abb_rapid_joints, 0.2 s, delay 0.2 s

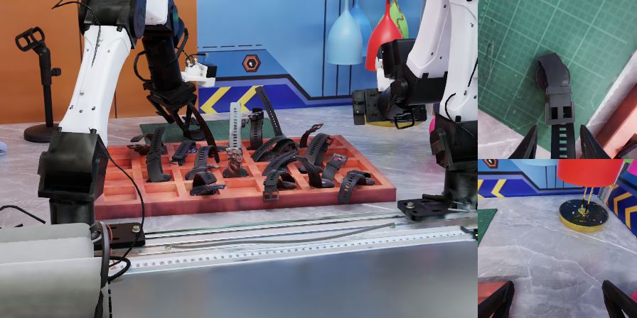R joints 4 89 19 46 11 3, 374 -318 82, 91 -15 -40, -14 -99 4, 96. L joints -23 137 117 -51 8 40, 491 83 54, 25 -23 -94, -88 -46 -12, 47. Camera -1071 299 471, 93 -21 -30, -22 -98 0
T_ROB_R: MoveAbsJ [3.6,89.0,19.2,45.9,11.0,2.7], vmax, fine, tool0;
T_ROB_R: g_MoveTo 96.4;
T_ROB_L: MoveAbsJ [-22.8,136.6,117.0,-51.5,7.5,40.1], vmax, fine, tool0;
T_ROB_L: g_MoveTo 46.6;

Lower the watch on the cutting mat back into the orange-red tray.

T_ROB_L: MoveAbsJ [-22.9,136.6,115.9,-50.4,7.6,40.0], vmax, fine, tool0;
T_ROB_L: g_MoveTo 46.0;
